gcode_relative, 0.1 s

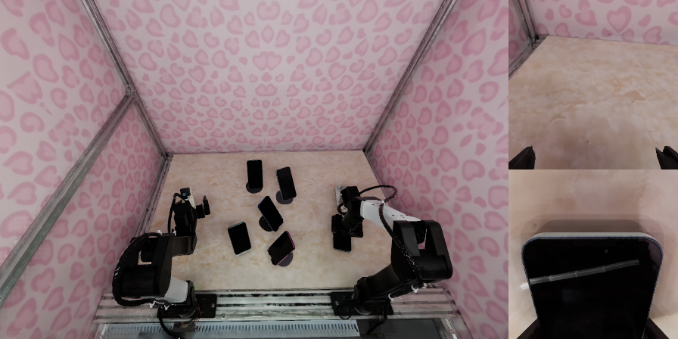R 257 -308 16, 4 -2 -100, -24 -97 1, 72. L 381 329 96, 93 12 -34, 13 -99 3, 91. Camera -113 57 885, 64 1 -77, -1 -100 -2

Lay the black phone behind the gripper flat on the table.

T1 G91 G1 X0.0 Y0.0 Z0.0 A0.0 B0.0 C0.0 S60.5
